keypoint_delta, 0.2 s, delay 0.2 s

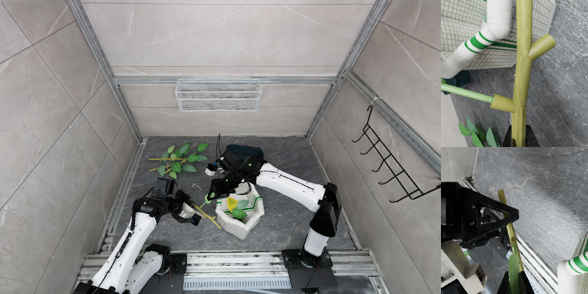R -33 682 320, -64 74 -20, 64 66 40, 8. L -114 746 319, 54 77 34, -44 60 -66, 9. Camera 902, 1 76 65, 100 -1 0

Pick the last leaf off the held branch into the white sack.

R510460503512516518503503514 L501500500503495506495506494
